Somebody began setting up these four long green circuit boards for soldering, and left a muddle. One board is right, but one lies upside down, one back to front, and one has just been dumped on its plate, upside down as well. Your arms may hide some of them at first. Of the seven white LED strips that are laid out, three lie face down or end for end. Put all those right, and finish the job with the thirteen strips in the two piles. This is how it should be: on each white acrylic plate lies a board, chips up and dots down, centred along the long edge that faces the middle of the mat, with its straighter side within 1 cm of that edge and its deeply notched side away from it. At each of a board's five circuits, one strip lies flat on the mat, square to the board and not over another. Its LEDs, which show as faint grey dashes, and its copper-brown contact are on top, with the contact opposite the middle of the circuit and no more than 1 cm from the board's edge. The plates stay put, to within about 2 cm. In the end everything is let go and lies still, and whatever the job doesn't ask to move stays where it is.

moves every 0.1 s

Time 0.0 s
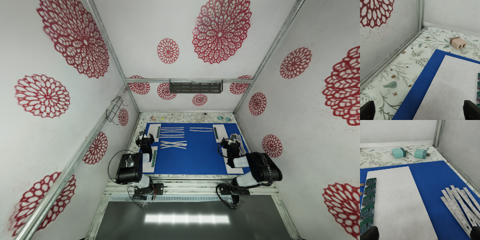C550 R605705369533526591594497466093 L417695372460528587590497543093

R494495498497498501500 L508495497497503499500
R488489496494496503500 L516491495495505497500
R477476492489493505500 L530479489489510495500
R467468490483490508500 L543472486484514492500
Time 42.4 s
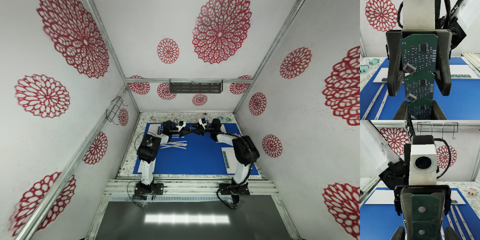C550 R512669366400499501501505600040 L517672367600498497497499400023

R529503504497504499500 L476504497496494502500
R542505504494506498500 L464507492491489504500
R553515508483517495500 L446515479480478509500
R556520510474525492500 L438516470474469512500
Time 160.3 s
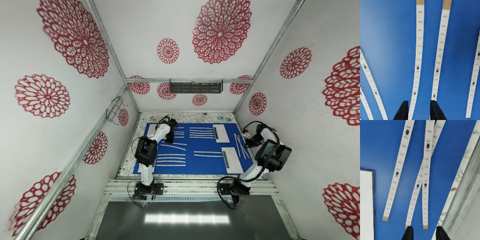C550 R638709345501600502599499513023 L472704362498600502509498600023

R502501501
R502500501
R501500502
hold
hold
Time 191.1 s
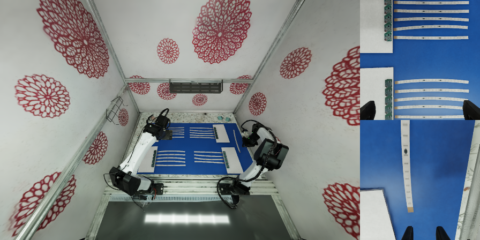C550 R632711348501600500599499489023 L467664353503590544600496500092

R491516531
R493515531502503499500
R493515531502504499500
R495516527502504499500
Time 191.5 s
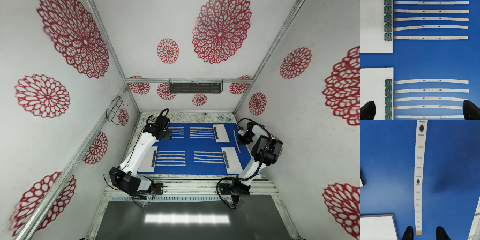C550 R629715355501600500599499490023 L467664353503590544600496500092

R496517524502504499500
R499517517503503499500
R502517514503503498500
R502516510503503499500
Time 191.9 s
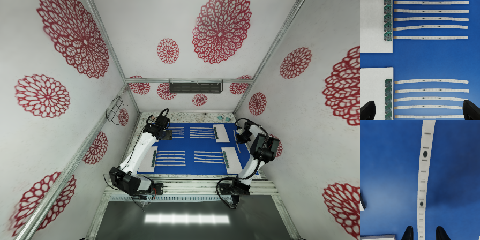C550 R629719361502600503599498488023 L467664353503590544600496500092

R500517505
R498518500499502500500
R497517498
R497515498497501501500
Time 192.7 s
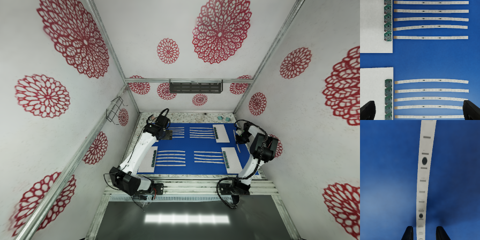C550 R629723361502600503599498487023 L467664353503590544600496500092

R498508499
R498508499
R498507499
R498505499
R499503499
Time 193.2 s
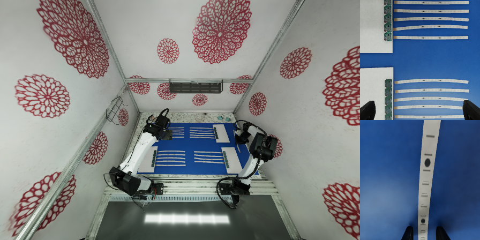C550 R628725361501600502599499487023 L467664353503590544600496500092

hold
hold
hold
hold
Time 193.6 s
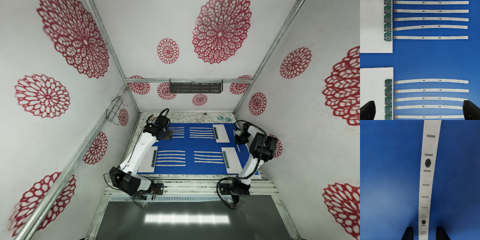C550 R628725361501600502599499486023 L467664353503590544600496500092

R500500500500500500490
R500500500500500500490
R501500500500500499488
R501500499500500499493
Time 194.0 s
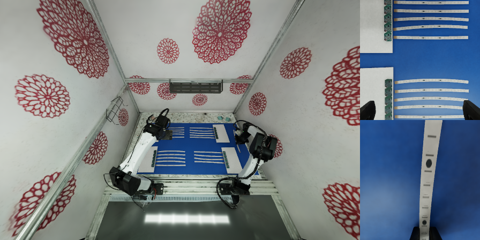C550 R628725361501600502599499486009 L467664353503590544600496500092

R501496500
R501491500
R501481501
R501471501
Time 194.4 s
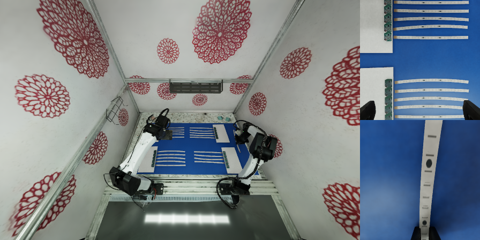C550 R628724361501600501599499486008 L467664353503590544600496500092

R492464495500493500500
R483461489501487499500
R463463472501473499500
R447467458501462499500
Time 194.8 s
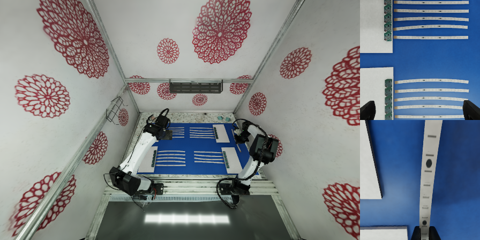C550 R621717356501600501600499500008 L467664353503590544600496500092

R437475449501453499500
R436481450502449499500
R438485452502448499500
R439488455503448500500
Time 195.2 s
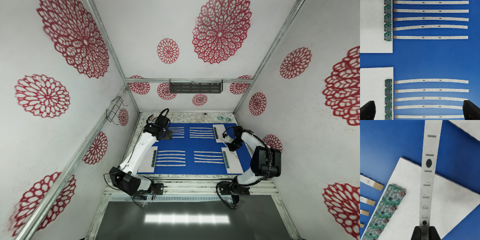C550 R600713337501600499588500548008 L467664353503590544600496500092

R439490456503449500500
R439491454503449501500
R438494452502450501500
R438496450501451501500
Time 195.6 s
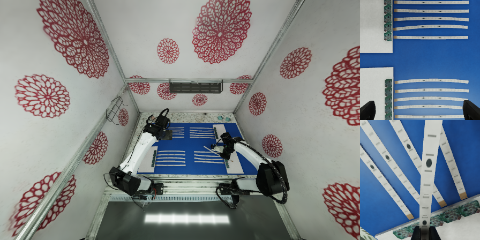C550 R580712323501600502549498587008 L467664353503590544600496500092

R444501452500456501500
R450505455499460501500
R470510470499474501500
R485513483500484502500
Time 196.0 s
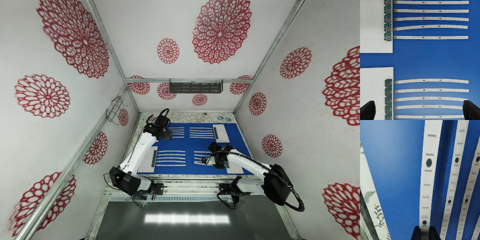C550 R567715310502600500510499599008 L467664353503590544600496500092

R498515497502495503500
R502515502502497503500
R503512504503498503500
R503509505503498503500
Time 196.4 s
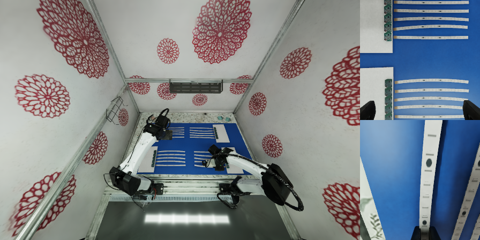C550 R568721308501600500507500600008 L467664353503590544600496500092

R502506505502498503500
R501503505502498503500
R499500504502498503500
R499499503
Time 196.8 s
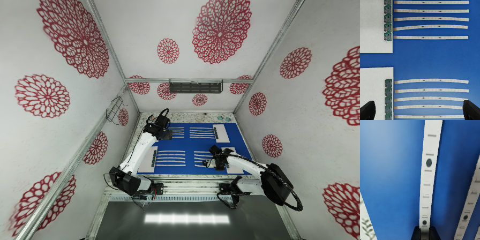C550 R569723309501600501507499600008 L467664353503590544600496500092

R499497502
R499497502
R499497501
R499497501
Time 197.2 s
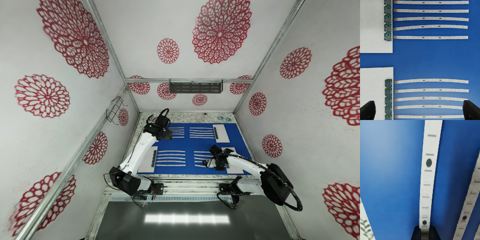C550 R569723309500600502506498600008 L467664353503590544600496500092

R499497501
R498497500
R498497500
R499498500
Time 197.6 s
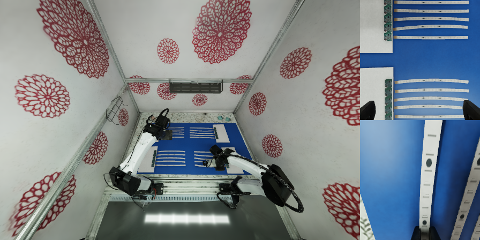C550 R569723309499600502506498600008 L467664353503590544600496500092

hold
hold
hold
R500499500499501499515
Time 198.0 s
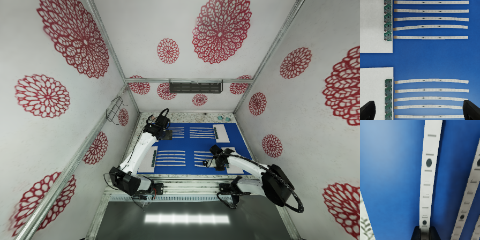C550 R569723309498600502505498600010 L467664353503590544600496500092

R500499500500501499515
R500499500500501499510
hold
R499495501
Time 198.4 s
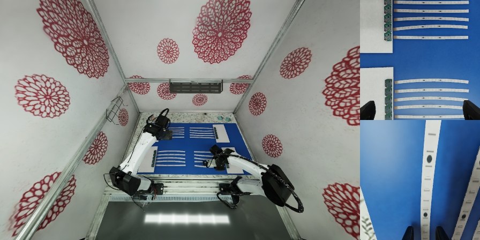C550 R569723309499600502505498600022 L467664353503590544600496500092

R499490502
R499479504
R499471504501503500500
R501459514504516502540
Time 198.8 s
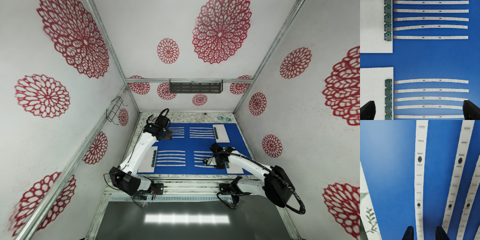C550 R567716311498600503507497600031 L467664353503590544600496500092

R504453523507529503540
R507444537510548505540
R509440546513560507532
R510437552514569511523
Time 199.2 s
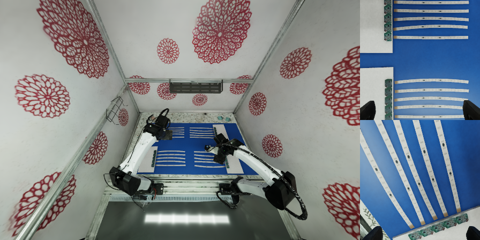C550 R566697324493598519550487586089 L467664353503590544600496500092

R510439554514574514508
R510444552513573516500
R509447551513571518500
R508456543512560517500
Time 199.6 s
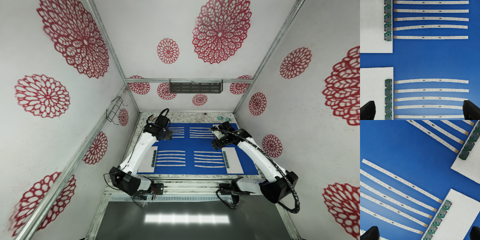C550 R565680339495594534591490541092 L467664353503590544600496500092

R508465536511551515500
R507480524507535510500
R506489517505524506500
R505495511503515502500
